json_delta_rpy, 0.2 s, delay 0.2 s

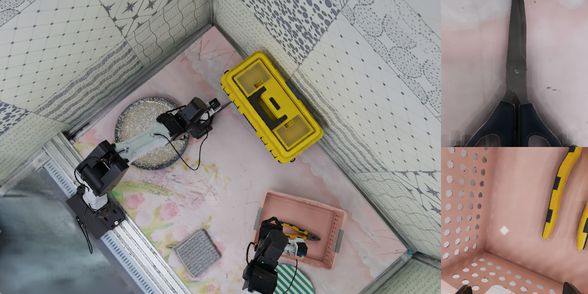R 417 -141 114, 50 10 -86, -63 -64 -44, 61. L 479 303 16, 45 -5 -89, -10 -99 0, 67. Camera 402 111 1210, 5 6 -100, 76 -65 0

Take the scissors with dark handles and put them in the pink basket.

{"right": {"position": {"x": -3.6, "y": 22.6, "z": 5.6}, "rotation": {"roll": 9.8, "pitch": -5.3, "yaw": 4.6}, "grip": 0.70}, "left": {"position": {"x": -16.4, "y": -22.9, "z": 16.1}, "rotation": {"roll": -8.4, "pitch": 1.3, "yaw": 1.6}, "grip": 0.30}}
